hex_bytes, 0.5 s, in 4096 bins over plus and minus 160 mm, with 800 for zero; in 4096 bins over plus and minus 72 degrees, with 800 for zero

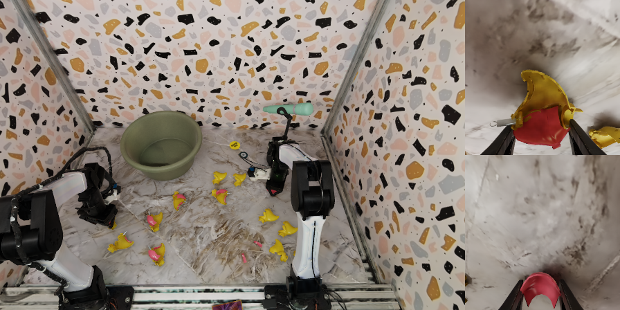R 197 857 549, 0 100 -5, 32 5 95, 36. L -437 844 387, -7 99 -12, 97 4 -25, 53. Camera 876, 2 76 65, 100 -3 0

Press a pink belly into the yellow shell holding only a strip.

BA94376BF9E599D900FFF89C87366981886080C5F5
